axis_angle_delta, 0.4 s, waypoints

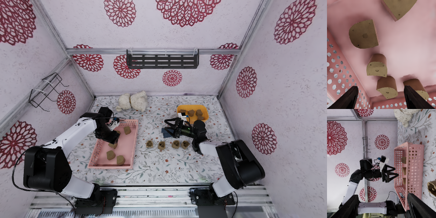R 329 -64 195, 34 94 -1, -1 -1 -100, 71. L 289 280 98, 6 2 -100, -33 -94 -4, 67. Camera -52 -41 799, 64 -1 -77, -1 -100 0

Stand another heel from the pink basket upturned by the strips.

right position: 0.0 0.0 0.0; rotation: -0.84 0.38 -0.39 0.1; gripper: 7.2
left position: 0.4 1.2 -0.7; rotation: -0.24 0.75 -0.61 4.7; gripper: 6.7
